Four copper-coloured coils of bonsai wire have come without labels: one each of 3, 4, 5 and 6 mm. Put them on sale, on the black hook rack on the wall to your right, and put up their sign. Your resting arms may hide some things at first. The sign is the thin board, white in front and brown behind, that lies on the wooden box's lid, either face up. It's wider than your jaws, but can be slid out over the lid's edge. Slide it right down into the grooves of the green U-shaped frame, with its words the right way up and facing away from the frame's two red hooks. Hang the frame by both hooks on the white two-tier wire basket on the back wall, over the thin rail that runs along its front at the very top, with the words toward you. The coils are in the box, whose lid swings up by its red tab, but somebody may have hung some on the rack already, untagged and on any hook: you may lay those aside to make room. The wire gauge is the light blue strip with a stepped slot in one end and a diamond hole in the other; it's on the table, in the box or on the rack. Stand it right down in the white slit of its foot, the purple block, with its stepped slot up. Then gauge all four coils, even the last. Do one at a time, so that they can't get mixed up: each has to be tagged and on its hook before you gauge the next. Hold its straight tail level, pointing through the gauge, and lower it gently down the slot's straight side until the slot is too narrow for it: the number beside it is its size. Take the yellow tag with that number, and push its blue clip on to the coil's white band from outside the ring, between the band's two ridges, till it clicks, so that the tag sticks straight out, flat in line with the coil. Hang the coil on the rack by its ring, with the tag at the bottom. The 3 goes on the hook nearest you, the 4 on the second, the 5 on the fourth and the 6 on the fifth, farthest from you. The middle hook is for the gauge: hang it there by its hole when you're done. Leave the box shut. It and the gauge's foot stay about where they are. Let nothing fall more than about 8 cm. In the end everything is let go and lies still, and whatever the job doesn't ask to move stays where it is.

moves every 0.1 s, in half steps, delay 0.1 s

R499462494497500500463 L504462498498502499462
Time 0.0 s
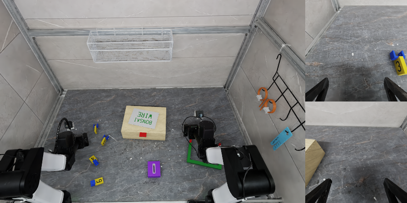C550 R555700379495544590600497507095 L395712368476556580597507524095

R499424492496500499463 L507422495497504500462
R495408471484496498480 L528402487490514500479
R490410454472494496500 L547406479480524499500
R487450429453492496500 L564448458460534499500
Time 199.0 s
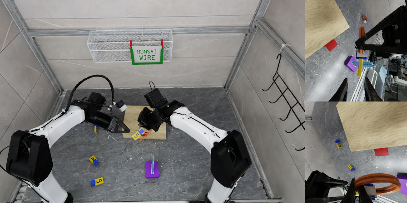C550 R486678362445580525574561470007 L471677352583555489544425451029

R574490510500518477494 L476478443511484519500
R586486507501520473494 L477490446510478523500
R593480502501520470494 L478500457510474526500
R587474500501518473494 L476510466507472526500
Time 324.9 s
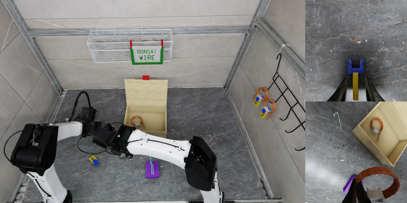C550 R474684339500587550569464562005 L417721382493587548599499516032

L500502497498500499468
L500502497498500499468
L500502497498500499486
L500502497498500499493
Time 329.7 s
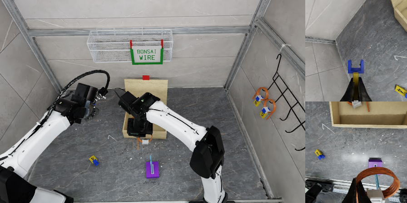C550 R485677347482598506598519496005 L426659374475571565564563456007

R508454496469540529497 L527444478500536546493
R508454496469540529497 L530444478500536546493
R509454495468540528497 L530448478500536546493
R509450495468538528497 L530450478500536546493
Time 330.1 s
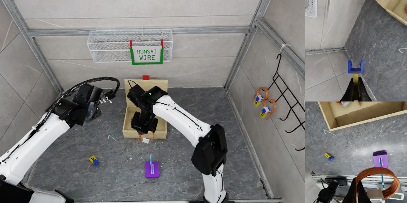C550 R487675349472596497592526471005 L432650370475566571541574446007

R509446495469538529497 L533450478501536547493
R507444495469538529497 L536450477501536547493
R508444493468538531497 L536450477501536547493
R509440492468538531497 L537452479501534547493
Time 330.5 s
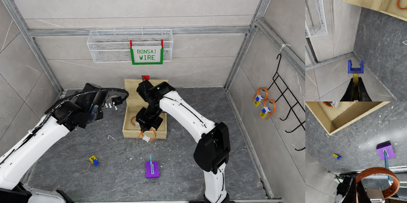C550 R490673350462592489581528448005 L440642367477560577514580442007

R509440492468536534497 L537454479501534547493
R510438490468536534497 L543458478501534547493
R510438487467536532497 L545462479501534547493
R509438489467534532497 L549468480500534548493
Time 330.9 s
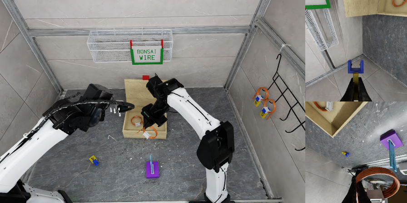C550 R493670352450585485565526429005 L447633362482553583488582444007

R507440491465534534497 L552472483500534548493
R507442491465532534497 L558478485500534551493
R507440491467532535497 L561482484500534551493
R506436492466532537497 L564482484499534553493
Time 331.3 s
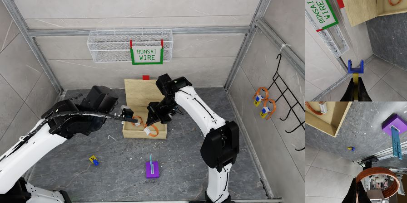C550 R495667354438576482547518414005 L455626358488548587462579451007

R506434492466532537497 L565482483500534551493
R508432493465530538497 L569484481500534551493
R508434493465528538497 L570488479500534551493
R508432493463528540497 L579492478500534551493
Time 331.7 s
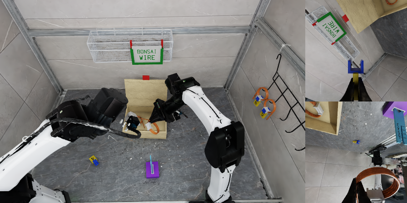C550 R498664356426565482529506405005 L466620353496545589439570462007

R507432495463526540497 L583498476500534551493
R502436491475518534497 L588512473501532550493
R497442488487508526497 L591524472500530548493
R494448482497502520497 L577528480501522541493
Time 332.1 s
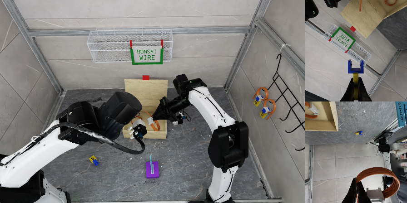C550 R500661357418554483517494402005 L479618347504543590421556477007

R494452482499500517497 L560540492501512531493
R495456481502498514497 L546550500501504521493
R496458482502498514497 L536558506500502516493
R498464483501498511497 L539562508500500510493
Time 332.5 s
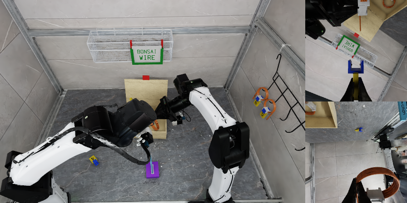C550 R499658356416551483517494402005 L485622346505544590414548481007

R499476489499498507497 L538556510501500506493
R499490494 L535542507
L532538508
L531534506
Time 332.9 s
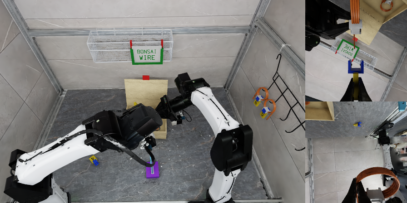C550 R499655354414548482517494402005 L488627346504545589413546481007

R500502503 L528534507
R499502504 L526534505
R501502506 L526538505
R501502506 L525536504
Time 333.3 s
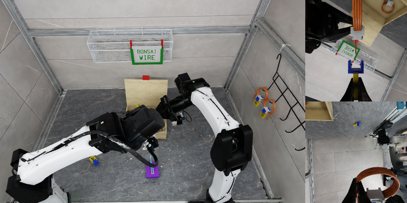C550 R499655354414548482517494402005 L489630347505544590414547481007

R499502504 L522530505
R499504504 L519524505
R500506503 L518522504
R500506503 L516524502
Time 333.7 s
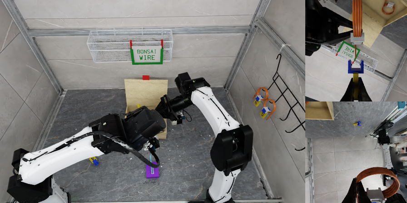C550 R499654355414548482517495402005 L490630347505544590414547482007

R500506503 L516524502
R500506503 L515522504
R500506503 L512518504
L506510502
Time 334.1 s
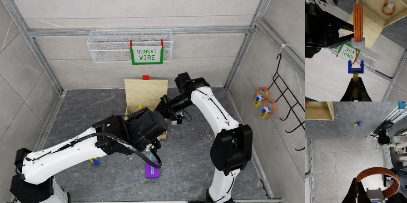C550 R499655355414548482518494402005 L492633347504544590413546482007

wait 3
L498502499499500502493
L500504500
L500508500
L500512500499500504493
L502514501498500506493
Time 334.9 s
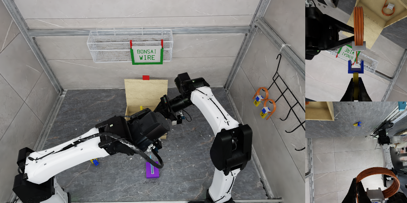C550 R499655355414548482518494402005 L492634347503544590413545481007

L502512501
L502512501
L502512501498500506493
L502510501
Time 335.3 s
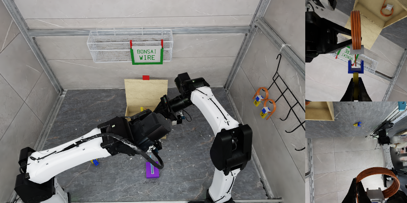C550 R499655355414548482517494402005 L493636348503544590412544481007

L502506501
hold
hold
hold
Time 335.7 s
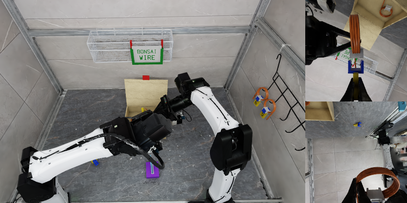C550 R499655355414548482517494402005 L493637348502545589412543481007

hold
L496498499
hold
hold
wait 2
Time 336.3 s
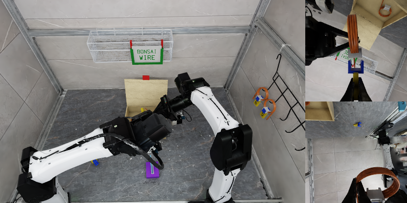C550 R499655355414548482517494402005 L493637348502545589411542481007

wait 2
L502504501
L504506501
L506510502499500502493
L506512502
L508514503499500504493
L508514503
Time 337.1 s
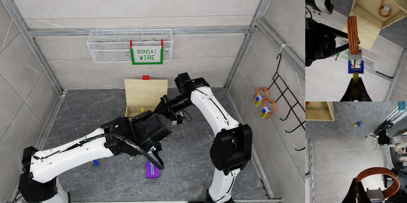C550 R499655355414548482517494402005 L493638348501545589411541480007

L506510502
L504506501
hold
hold
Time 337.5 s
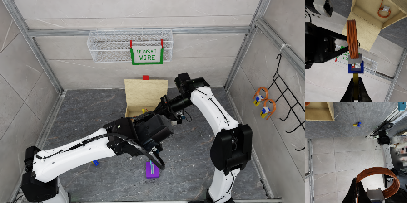C550 R499655355414548482517494402005 L494639348501546589410540480007

R498496499500500503497 L504506501
R497494498 L506510499499502502493
R495490496501500506497 L507512501
R495488496499498507497 L508516499496502502493
R495486493499498507497 L511518499
R493482492500498510497 L511520499496504502493
R492478491498498512497 L512520497494504501493
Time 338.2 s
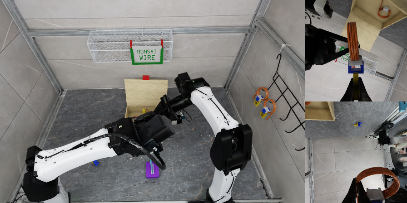C550 R499655355414548482517495402005 L494639348501546589410540480007

R490476490498498512497 L512524497493504502493
R490476490498498512497 L512524497493504502493
R492476491498498512497 L512524497493504502493
R492478491498498512497 L512524497493504502493
R490476490498498512497 L512524497493504502493
R492478491498498512497 L512522497493504502493
R495480491500498510497 L509518495494504501493
R496484492498498509497 L507514495494504501493
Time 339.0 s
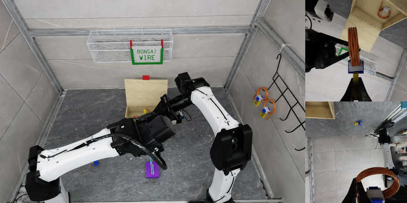C550 R499654355413547482518495402005 L495640348500546589410539480007

R496484492498498509497 L505514497494504501493
R496484492499498507497 L504514495496504502493
R496486492499498507497 L504514495496504502493
R496486492499498507497 L504514495495504503493
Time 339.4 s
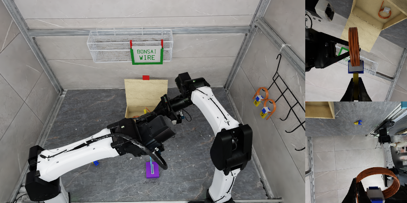C550 R499654356413546482517495402005 L495640349500545589410540480007

R496484492501498506497 L502512494495504503493
R496484492501498506497 L502510494495504503493
R496484492501498506497 L502510494495504503493
R496484492 L502510494495504503493
R495484493 L502510494495504503493
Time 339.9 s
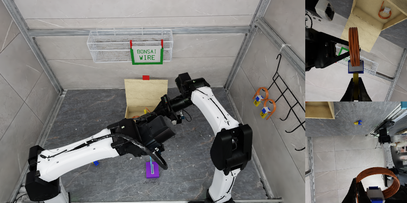C550 R499654355413546482517495402005 L495640349501546589410540480007

R497486495 L504510495495504503493
R497486495 L504512495495504503493
R497488495 L504514495495504503493
R497488495 L504514495495504503493
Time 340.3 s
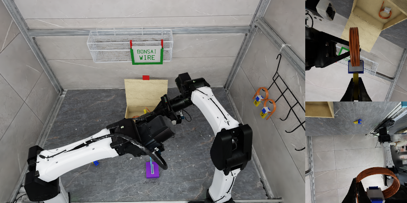C550 R499654355412545482518495402005 L495640348501545589411541480007

R498490496 L502516497493504505493
R498492496 L504518498493504505493
R497494498 L504518498495502506493
R498494499 L504518498495502506493
R498494499 L504518498495502506493
R498494499 L504518498495502506493
R498494499 L504518498495502506493
R498494499 L504518498495502506493
R498496499 L504518498495502506493
R498496499 L504518498495502506493
R498496499 L504518498495502506493
R498496499 L504518498495502506493
R500500500500500500497 L500514500496502505493
R500506503500500497497 L497508500498500506493
R502510504499502494497 L496504502499500504493
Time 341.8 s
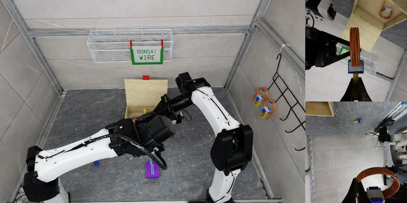C550 R499653355412545482518496402005 L495639348502545589411542481007

R505516504498502493497 L495500503501498506493
R506518505498502493497 L495502503
R505518504498502493497 L495502503
R505518504498502493497 L495502503
R505518504498502493497 L495502503
R505518504498502493497 L495502503
R505518504498502493497 L495502503
R505518504498502493497 L495502503
R505518504498502493497 L495502503
R505516504498502493497 L495502503
R505516504498502493497 L495502503
R505516504499502494497 L495502503
R505516504499502494497 L495502503
R505516504 L495504503
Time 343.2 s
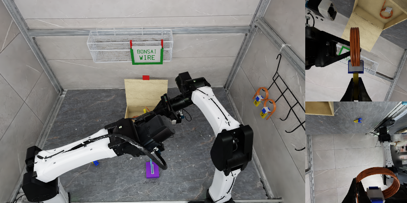C550 R498653355412545482518496402005 L495639348502545589411542481007

R505516504497502495497 L495502503
R505514504 L496502502
R505512504 L496500502
R503510502 L496498502
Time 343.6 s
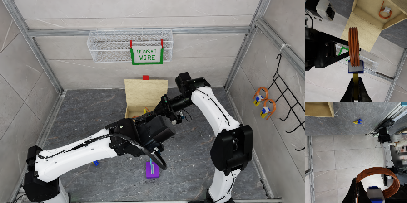C550 R499653355413546482517495402005 L495640348501546589411540480007

R503508502 L496498502
R502508504 L497496500
R502506504 L497496500
R502506504 L496496502
R502506504 L496496502
R502506504 L497496500
R502504504
R502504504
R502506504
R502504504
R500504503
R500504503
R500504503
R500504503
R500504503
R499504502
R500504503 L497498500501500498523
R502504501 L497498500501500498523
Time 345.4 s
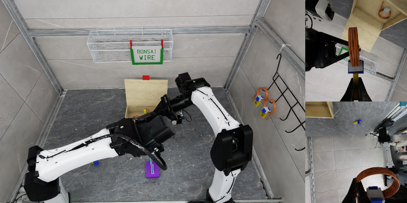C550 R499654355413546482517494402005 L495640348501546589410539481011

R502504501 L499496502501500498518
R500504503 L503484502503498492500
R500504503 L505482504505498491500
R500504503 L505482504505498491500
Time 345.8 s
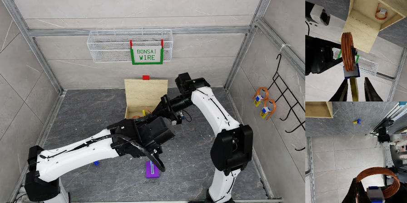C550 R499654355413545482517494402005 L494642348500548588409536481029

R500504503 L505482504505498491500
R500504503 L505482504505498491500
R500504503 L502474484505498491500
R500504503 L500470464505498494500
R500504503 L489462440501496496500
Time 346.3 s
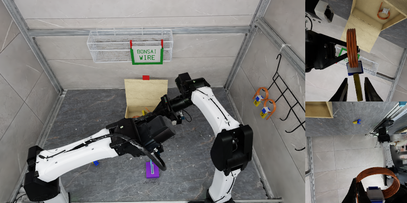C550 R499654355413545482517494402005 L496638347502546589411541481029

R500504503 L478464424498494499500
R500504503 L470476438498492503500
R520502501511504496497 L442498477495484503500
R538502500520506491497 L416514513492478501500
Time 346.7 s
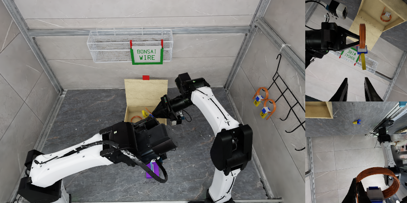C550 R499654355413546482517493402005 L495631336505547588413546481029

R555504498528510487497 L400516533491474495500
R549496493527508488497 L412506527492478494500
R557492489537508486497 L437504506486482479500
R566494488543508481497 L463516491480484467500
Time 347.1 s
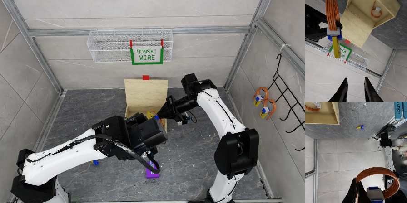C550 R506655355415551490512502401005 L483632342496549587418548469029

R578502488548508474497 L473534486474482462500
R581500491554508471497 L471540485471480459500
R576502491554506467497 L471540485469478458500
R573506492554506464497 L471538482471476456500
